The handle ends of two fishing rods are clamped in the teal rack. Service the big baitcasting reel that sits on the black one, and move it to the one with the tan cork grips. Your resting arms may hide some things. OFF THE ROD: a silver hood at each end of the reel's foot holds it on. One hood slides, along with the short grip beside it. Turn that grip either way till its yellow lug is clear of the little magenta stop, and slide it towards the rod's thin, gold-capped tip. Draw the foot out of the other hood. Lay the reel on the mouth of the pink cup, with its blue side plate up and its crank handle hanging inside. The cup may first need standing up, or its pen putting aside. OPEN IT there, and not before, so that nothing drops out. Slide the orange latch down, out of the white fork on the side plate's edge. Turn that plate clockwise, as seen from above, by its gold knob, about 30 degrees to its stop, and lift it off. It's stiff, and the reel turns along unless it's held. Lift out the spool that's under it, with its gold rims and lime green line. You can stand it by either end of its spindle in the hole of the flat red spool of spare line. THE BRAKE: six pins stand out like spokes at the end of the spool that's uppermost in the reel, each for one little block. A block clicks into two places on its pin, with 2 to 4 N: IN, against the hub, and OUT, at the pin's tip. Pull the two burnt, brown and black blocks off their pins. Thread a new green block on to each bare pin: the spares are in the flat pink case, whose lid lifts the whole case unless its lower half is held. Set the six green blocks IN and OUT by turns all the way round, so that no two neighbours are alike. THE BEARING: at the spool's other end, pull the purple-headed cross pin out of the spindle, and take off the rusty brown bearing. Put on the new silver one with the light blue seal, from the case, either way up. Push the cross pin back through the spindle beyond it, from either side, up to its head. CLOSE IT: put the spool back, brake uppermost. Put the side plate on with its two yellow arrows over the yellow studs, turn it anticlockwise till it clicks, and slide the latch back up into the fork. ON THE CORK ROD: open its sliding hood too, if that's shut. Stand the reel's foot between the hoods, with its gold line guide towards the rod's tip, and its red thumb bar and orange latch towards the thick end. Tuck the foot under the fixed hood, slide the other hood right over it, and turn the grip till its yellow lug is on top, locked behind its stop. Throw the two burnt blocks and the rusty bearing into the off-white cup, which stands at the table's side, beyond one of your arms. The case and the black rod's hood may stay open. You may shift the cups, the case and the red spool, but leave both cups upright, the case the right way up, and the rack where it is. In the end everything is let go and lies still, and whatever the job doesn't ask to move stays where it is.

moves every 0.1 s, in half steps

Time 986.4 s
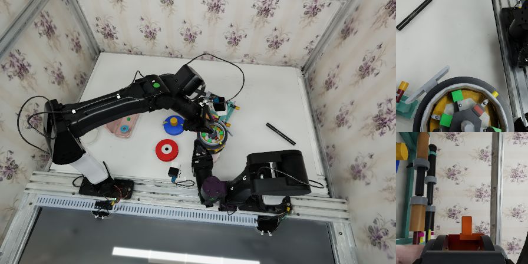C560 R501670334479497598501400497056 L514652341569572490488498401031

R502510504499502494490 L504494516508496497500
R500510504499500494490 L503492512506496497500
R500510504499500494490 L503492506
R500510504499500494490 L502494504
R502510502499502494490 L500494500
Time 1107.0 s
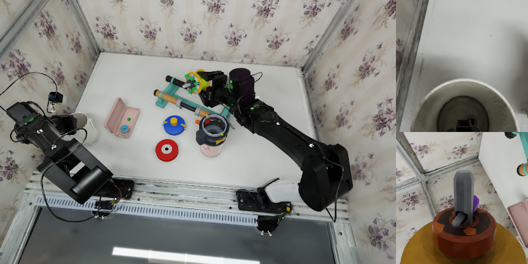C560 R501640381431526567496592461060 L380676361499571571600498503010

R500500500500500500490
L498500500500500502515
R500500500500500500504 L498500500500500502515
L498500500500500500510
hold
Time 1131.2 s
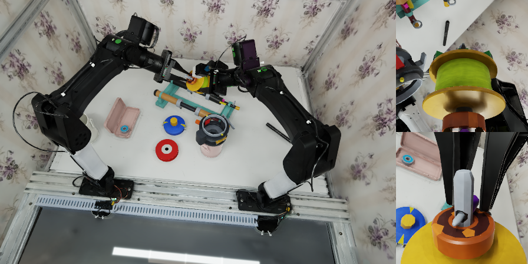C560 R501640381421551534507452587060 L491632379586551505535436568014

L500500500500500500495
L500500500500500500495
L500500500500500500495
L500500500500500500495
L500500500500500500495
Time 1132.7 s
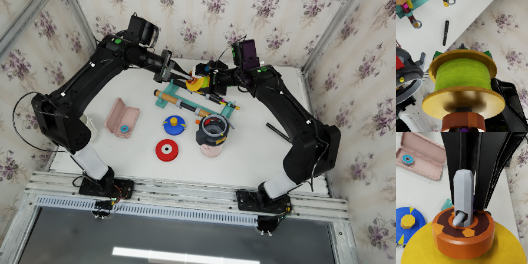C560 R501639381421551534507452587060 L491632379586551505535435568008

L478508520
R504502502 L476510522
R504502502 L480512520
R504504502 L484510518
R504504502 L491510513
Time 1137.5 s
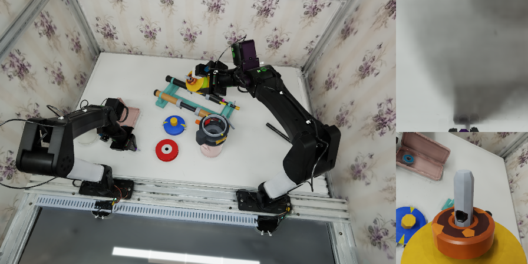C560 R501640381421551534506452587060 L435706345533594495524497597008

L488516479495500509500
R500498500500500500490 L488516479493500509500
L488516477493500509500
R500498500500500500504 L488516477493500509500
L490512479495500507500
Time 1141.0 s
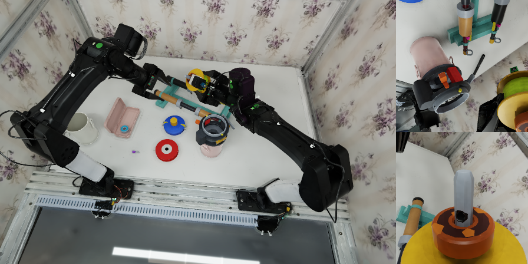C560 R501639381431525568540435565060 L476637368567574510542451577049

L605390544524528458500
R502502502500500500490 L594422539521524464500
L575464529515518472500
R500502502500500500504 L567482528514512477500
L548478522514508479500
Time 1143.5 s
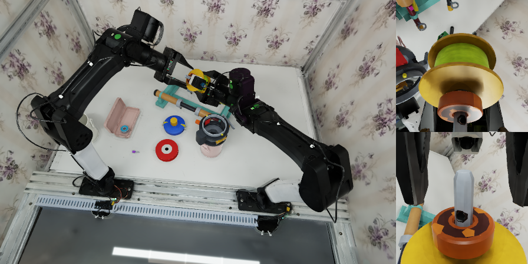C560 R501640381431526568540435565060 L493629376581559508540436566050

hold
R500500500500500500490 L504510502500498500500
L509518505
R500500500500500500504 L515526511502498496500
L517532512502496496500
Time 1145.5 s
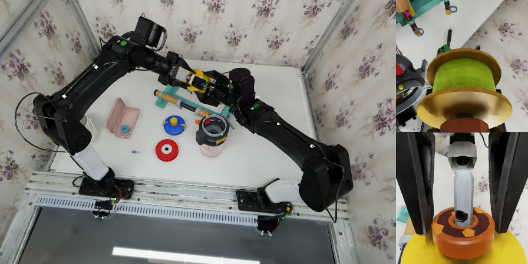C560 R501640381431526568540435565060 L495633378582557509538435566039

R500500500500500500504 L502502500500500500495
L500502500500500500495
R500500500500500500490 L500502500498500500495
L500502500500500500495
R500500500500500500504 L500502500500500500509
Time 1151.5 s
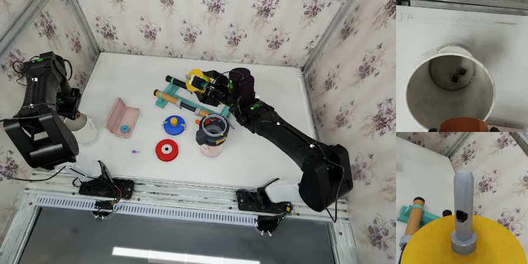C560 R501640381431526568540435565060 L382670364480598507498493600038

L476524482483498512500
R500498500500498500490 L484524479483498508500
L488526479482498506500
R500500500500500500504 L488526479482498506500
L490522481484498504500
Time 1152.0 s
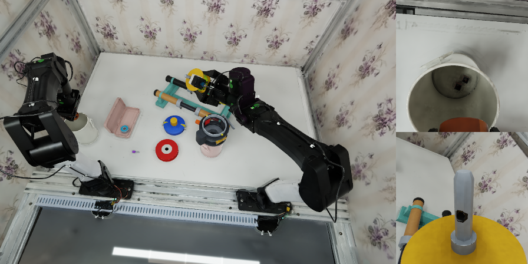C560 R501639381431526568540435565060 L380672363477597503498497600038

R500502498500500500490 L493514485490498503500
L497504490494500503500
R500502500500500500504 L501502494
L502500496
R500502500500500500490 L504500498
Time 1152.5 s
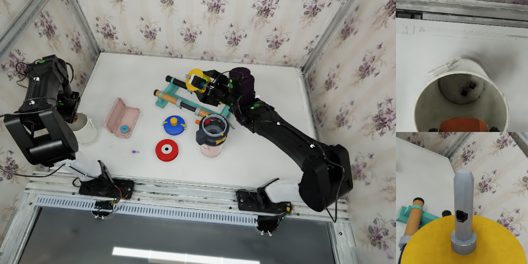C560 R501639381431526568540435565060 L379673362475597500497500600038

L504500498
R500502500500500500504
hold
R500502500500500500490
hold
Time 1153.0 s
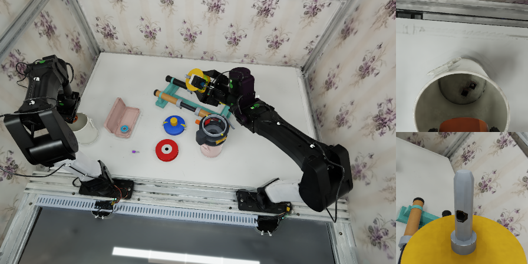C560 R501639381431526568540435565060 L379673362475597499498500600038

L502498500500500498514
R500502500500500500504 L502498500500500498514
L502498500500500500508
R500502500500500500490
hold
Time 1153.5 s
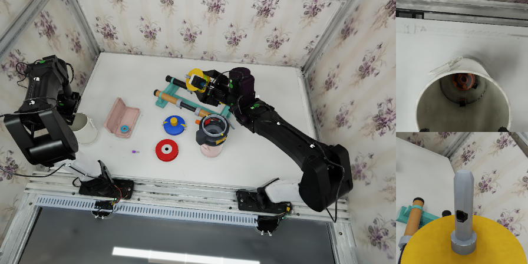C560 R501639381431526568540435565060 L379673362475597499498500600051

hold
R500502500500500500504
hold
R500502500500500500490 L508484503498514498500
L519468506494528499500
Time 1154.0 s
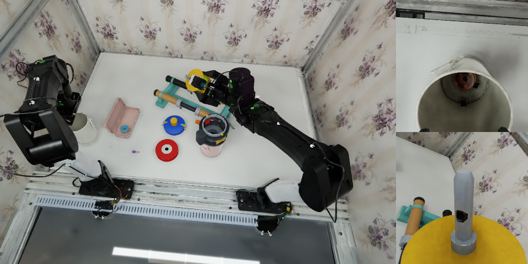C560 R501640381431526568539435565060 L380673361476597498500502600051

L531464509486554497500
R500498500502500500504 L543468512478576496500
L549480507471590495500
R500500500500500500490 L551488505467596495500
L549492505465598495500
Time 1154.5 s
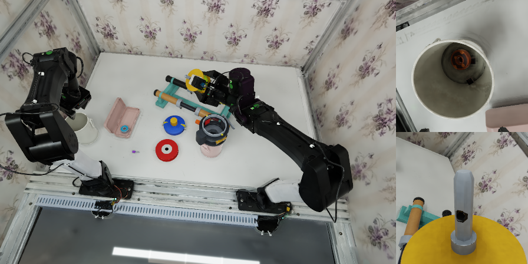C560 R501640381431526568540435565060 L388667364476597498546513588051

L549494505465600495500
R500500500500500500504 L543498506467594495500
L539500506472588497500
R500500500500500500490 L537504509472588497500
L539504510472590497500
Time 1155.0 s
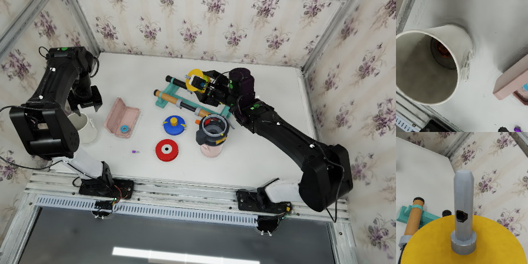C560 R501640381431526568540435565060 L397667364477597493586524545051

R500500500500500500504 L541506512470594497500
L543508512470598497500
R500500500500500500490 L543512512470600497500
L543514512470600497500
L544518514470600497500
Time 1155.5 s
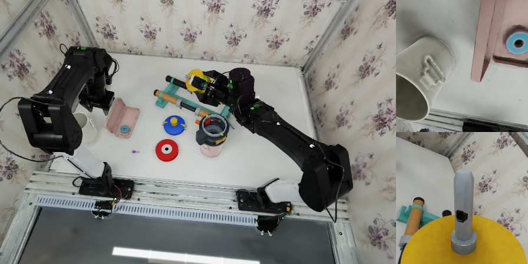C560 R501640381431526568540435565060 L407669366475596490596523483051

R500500500500500500504 L544520514470600497500
L544526514468600497500
R500500500500500500490 L544530514470600497500
L546538514470600497500
L546544514470600497500
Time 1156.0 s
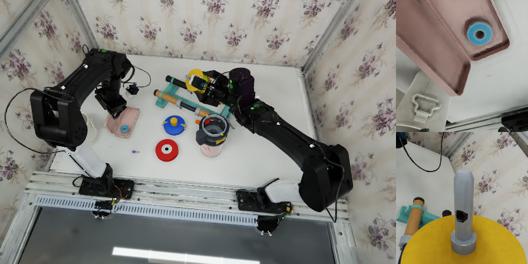C560 R501640381431526568540435565060 L416674368470595489567512427051

R500500500500500500504 L537564513472590497500
L528580515474580496500
R500500500500500500490 L511586513484552498500
L502584516492530497500
R500500500500500500504 L502574516500514496500
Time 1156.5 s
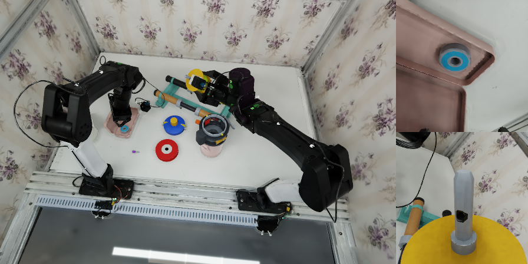C560 R501640381431526568540435565060 L419687367467593487535499406051

L504566518502508498500
R500500500500500500490 L504546516504504498500
L503530514
L505516510
R500500500500500500504 L503512506
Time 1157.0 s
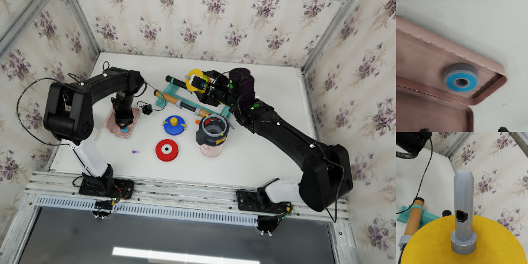C560 R501640381431526568540435565060 L420692369467594490533501406051

L502512502
R500500500500500500490 L502512500
L502512500
L500510498
R500500500500500500504 L500504498
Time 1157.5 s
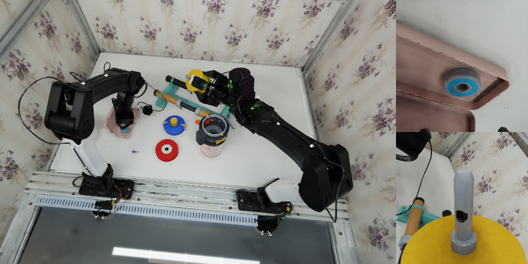C560 R501640381431526568540435565060 L420694370467594489532501405051

L502502498
R500500500500500500490 L502500500
hold
R500500500500500500504 L500518500
L500536502
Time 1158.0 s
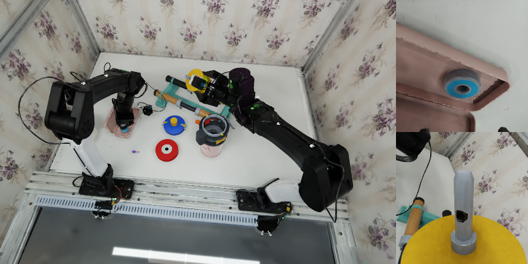C560 R501640381431526568540435565060 L420695369467594489532500405051

R500500500500500500490 L500544502
L503542506
L503534510
R500500500500500500504 L503530510
L503530508
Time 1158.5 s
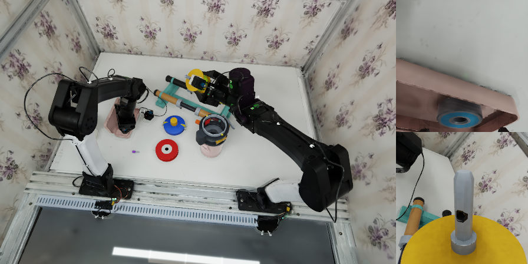C560 R501640381431526568540435565060 L420703369467594488532499405051

R500500500500500500490 L503532506
L503522506
R500500500500500500504 L503512506
L503502506
R500500500500500500490 L502500504
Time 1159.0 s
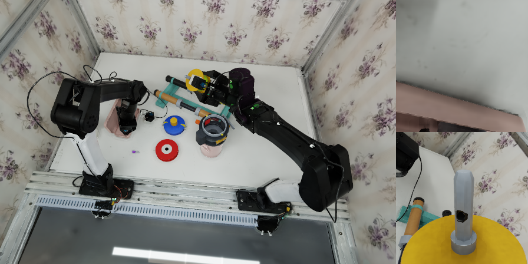C560 R501640381431526568540435565060 L420706370467594489532500405051

hold
hold
R500500500500500500504
L500500500500498500495
R500500500500500500490 L500500500500498500495
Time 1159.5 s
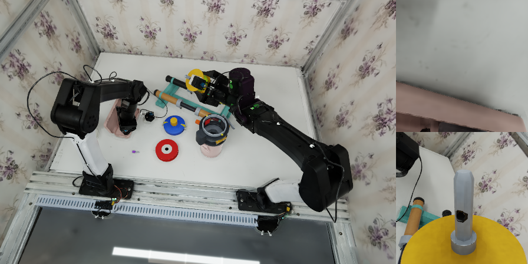C560 R501640381431526568540435565060 L420706370467594489532500405048

L500500500500498500490
L500500500500500500490
R500500500500500500504 L500500500500500500490
L500500500500500500492
R500500500500500500490 L500500500500500500493
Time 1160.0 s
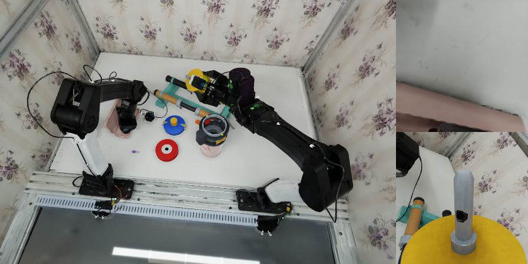C560 R501640381431526568540435565060 L420706370467594489532500405038

L500500500500500500495
L500500500500500500495
R500500500500500500504 L500500502500500500505
hold
R500500500500500500490
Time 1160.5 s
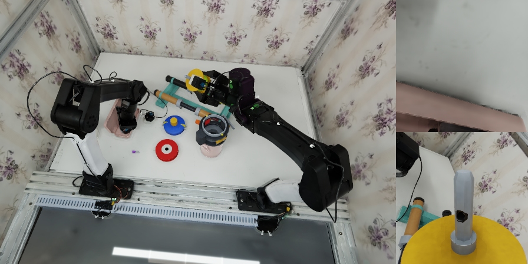C560 R501640381431526568540435565060 L420706370467594489532500405038

hold
R500500500500500500504 L500480500
L498462500
R500500500500500500490 L498430500
L498402500
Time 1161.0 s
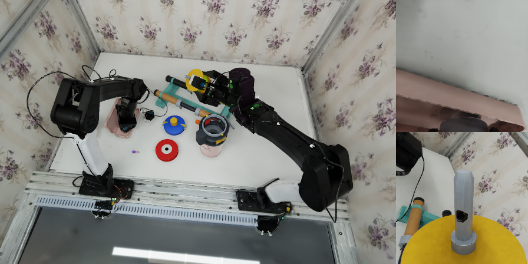C560 R501640381431526568540435565060 L420702370467594488532500405038

R500500500500500500504 L514372497507486491500
L529354489511472485500
R500500500500500500490 L553362483518448474500
L570378475521428464500
R500500500500500500504 L582392470518414456500
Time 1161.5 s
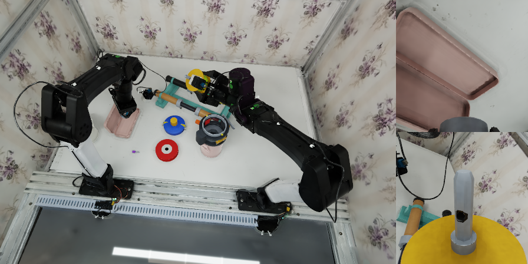C560 R501640381431526568540435565060 L427679373482598495554506416038

L592396473517408450500
R500500500500500500490 L599392481513406447500
L603390484511404443500
L605386486502404440500
R500500500500500500504 L605384484496404436500
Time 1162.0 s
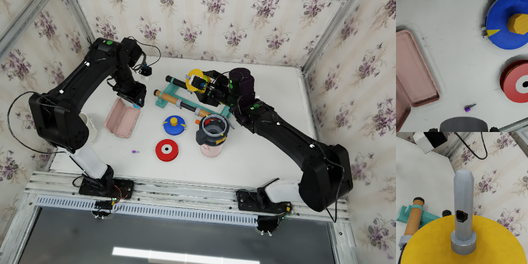C560 R501640381431526568540435565060 L445662373514599502590489458038

L607378486487408431500
R500500500500500500490 L609376486481410429500
L611370485471416426500
L613368483463420425500
R500500500500500500504 L615368485453428424500
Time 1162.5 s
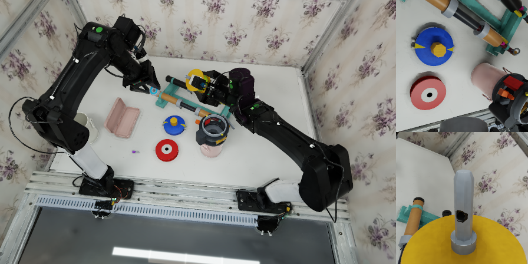C560 R501640381431526568540435565060 L464640372549587508586450510038

L615372487443434425500
R500500500500500500490 L608388494443446433500
L598398497446456439500
R500498500500500500504 L580430500461470453500
L567456508474480464500
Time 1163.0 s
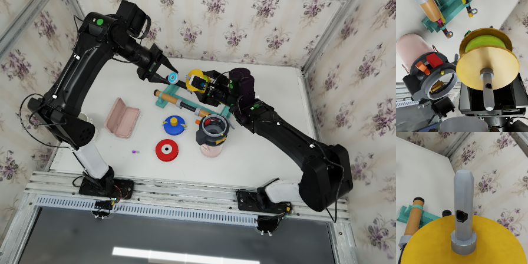C560 R501640381431526568540435565060 L481625372573569504557436552038

R500500500500500500490 L555482513488488477500
L548502518496494484500
L536500515501496488500
R500500500500500500504 L523492514505498489500
L517482510507500489500
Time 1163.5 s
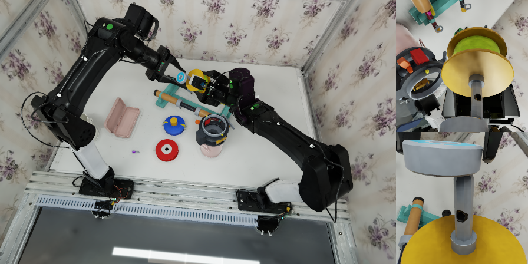C560 R501640381431526568540435565060 L487627373576565503551437559038

R500500500500500500490 L513482507507502491500
L513484505507502491500
L512484503507502491500
R500500500500500500504 L510486503505502493500
L506490499504502496500
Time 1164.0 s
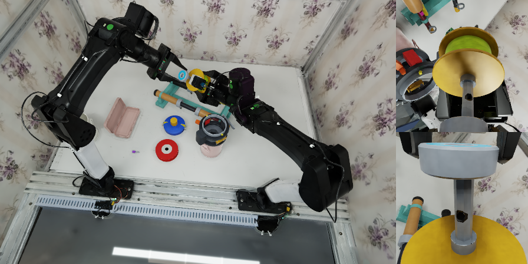C560 R501640381432526568540435565060 L488626374578563505550435557038

R500500500500498500490 L504492498
R500500498 L502494498
R498500498500498500504 L500496496
L498496496
R498500498500498500490 L498498498
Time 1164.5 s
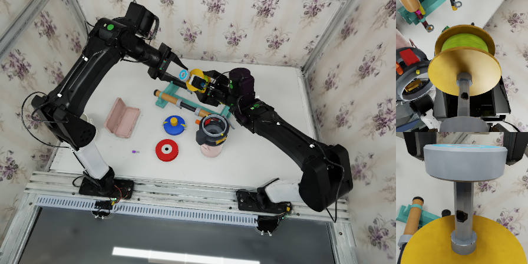C560 R501640381431526568540435565060 L489625374578562505549434557038

L498498498
L498498498
R500500500500500500504 L498498498
hold
R500500500500500500490 L498498498
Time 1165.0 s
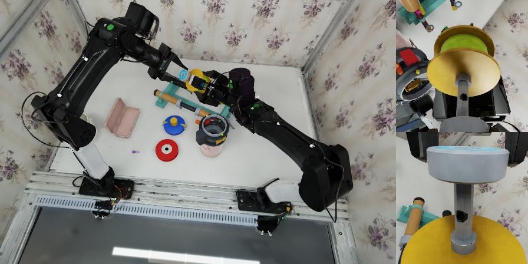C560 R501640381431526568539435565060 L489625374578562505549434557038

hold
R500500500500500500504
hold
R500498500500500500490
hold
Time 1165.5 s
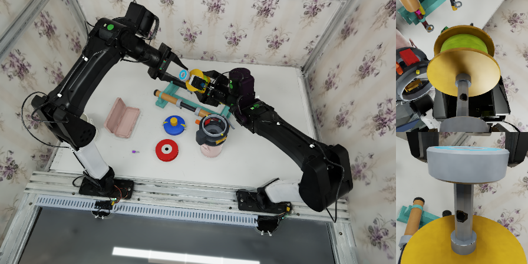C560 R501640381431526568539435565060 L489625374578562505549434557038

R500500500500500500504
hold
R500500500500500500490 L498498496504496502500
L497498494506494503500
L498500496506494503500
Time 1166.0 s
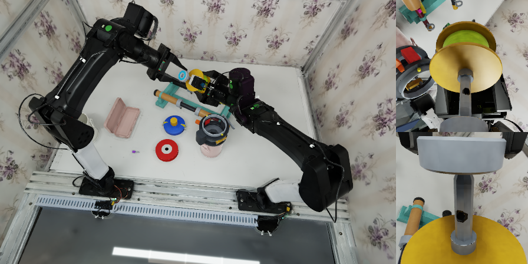C560 R501640381431526568539435565060 L488625373578562505549434556038

R500500500500500500504 L500500504506494501500
L501506512504494502500
R500500500500500500490 L502510516
L501510514
L501508514
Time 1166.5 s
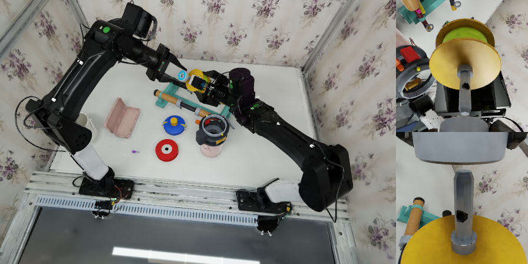C560 R501640381431526568539435565060 L488624373578562507548433556038

R500500500500500500504 L501508512
L503502508
R500500500500500500490 L502502504
L502502502
hold
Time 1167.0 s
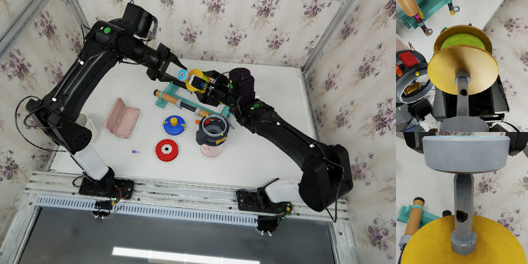C560 R501640381431526568539435565060 L488625374577563509548432556038

R500500500500500500504
hold
R500500500500500500490
L502506502498502500509
L504508504
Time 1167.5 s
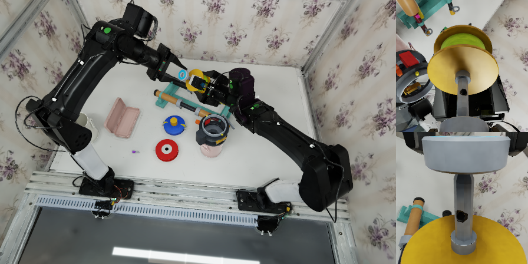C560 R501640381431526568539435565060 L488625374577563509548432556038

R500500500500500500504 L507510505
L509514505
R500500500500500500490 L511516507
L511518507
R500500500500500500504 L511518511
